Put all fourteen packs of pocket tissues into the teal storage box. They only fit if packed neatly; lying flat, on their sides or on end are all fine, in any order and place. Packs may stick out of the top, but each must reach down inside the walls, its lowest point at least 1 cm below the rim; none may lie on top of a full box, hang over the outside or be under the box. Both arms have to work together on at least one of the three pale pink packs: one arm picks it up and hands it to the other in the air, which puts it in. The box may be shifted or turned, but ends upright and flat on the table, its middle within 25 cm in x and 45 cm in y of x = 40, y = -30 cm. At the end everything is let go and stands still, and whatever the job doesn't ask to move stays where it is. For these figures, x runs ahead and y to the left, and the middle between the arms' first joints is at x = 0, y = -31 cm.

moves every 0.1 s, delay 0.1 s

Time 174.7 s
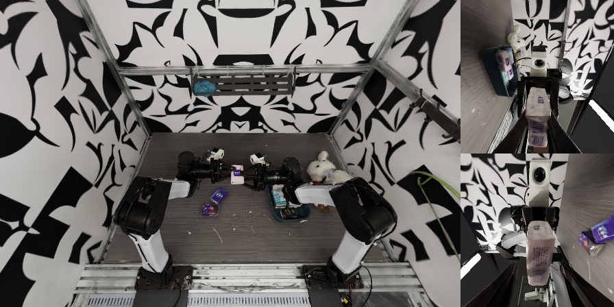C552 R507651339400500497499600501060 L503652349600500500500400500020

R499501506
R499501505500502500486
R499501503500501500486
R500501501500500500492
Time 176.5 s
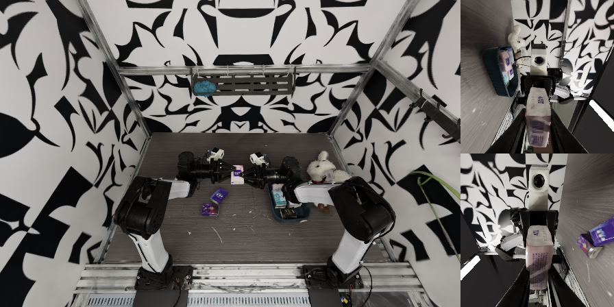C552 R507651341400500499500600501020 L503652349600500500500400500038

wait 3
R510501499 L489499500
R520501498501499499490 L479499500
R526503494506494495490 L474505498502501505500
R529501492511489491504 L472509497504503510500
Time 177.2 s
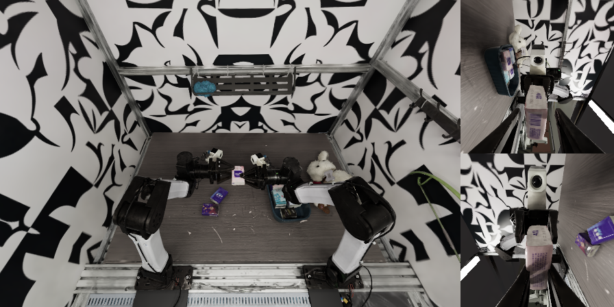C552 R509653341400501499501600501020 L500653349600501500501400502049

R528499487515485488500 L480510493508507516532
R526500484516482486490 L487511491510510520532
R527506479515480485490 L489519487509512525517
R530514475513479483504 L487525482509513530500
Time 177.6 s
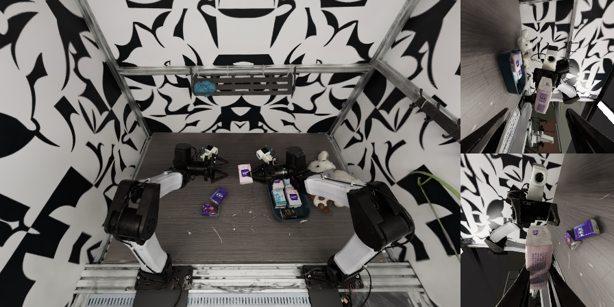C552 R516652342401513491511598518020 L496654352599510500510401496080

R534516471512478482500 L486530480509514535500
R538516469513476481490 L485534476508515539500
R541518467513475479490 L485534472508517541500
R544517464514475478504 L485532470507518540500
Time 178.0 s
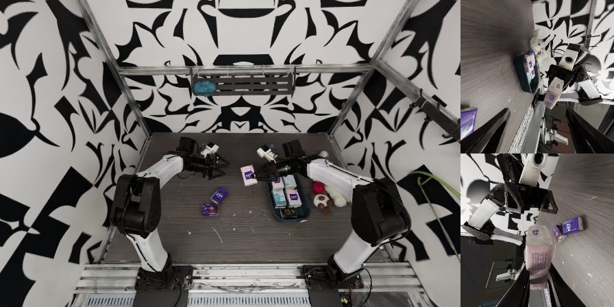C552 R520654342405528483521592534020 L494658354595532498531406486080

R545514463514474478500 L487531471505517536500
R544511462513474478490 L489530476504514532500
R541511464510476480490 L490528483504512530500
R536511468508479481504 L491525490506511529500
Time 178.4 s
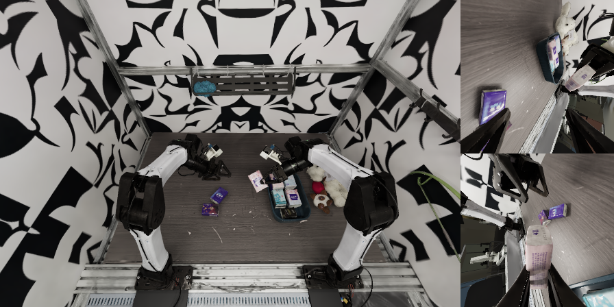C552 R531657337418551473529577557020 L491665349578562490558424472080

R534510474508482482500 L492522494507510528500
R533508479509483483490 L492521496507509528500
R533505481510484483490 L491521497507509528500
R533500482512485484504 L491521498507509528500
